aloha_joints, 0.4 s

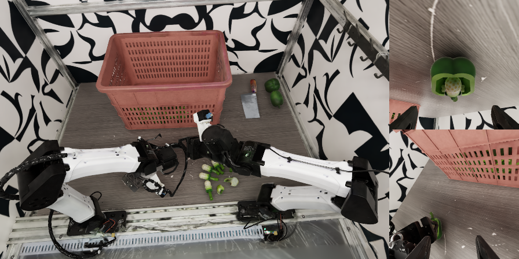R joints 60 55 39 -13 14 40, 198 -39 218, 63 61 -48, 40 -78 -47, 51. L joints -62 89 52 -61 -27 69, 157 155 72, 32 35 -88, -73 69 1, 84. Camera -186 -45 841, 57 -3 -82, -7 -100 -2
[-1.078, 1.556, 0.902, -1.063, -0.474, 1.198, 0.90, 1.055, 0.959, 0.679, -0.235, 0.244, 0.705, 0.55]

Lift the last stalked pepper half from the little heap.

[-1.054, 1.558, 0.869, -1.012, -0.477, 1.221, 0.90, 1.055, 0.959, 0.679, -0.235, 0.244, 0.705, 0.56]
